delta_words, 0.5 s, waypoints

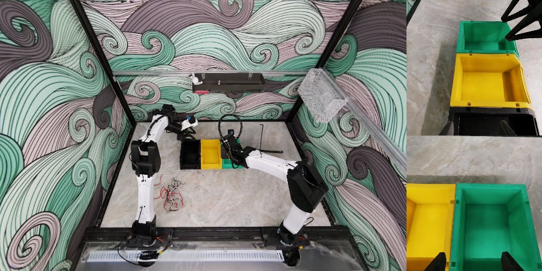R 135 748 532, -3 69 72, 100 0 4, 54. L -57 711 599, 80 59 2, 4 -1 -100, 44. Camera 880, 0 76 64, 100 0 0

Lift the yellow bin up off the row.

R left 36 down 39 away 28 tipaway 1 tipleft 1 open 1 L close 1
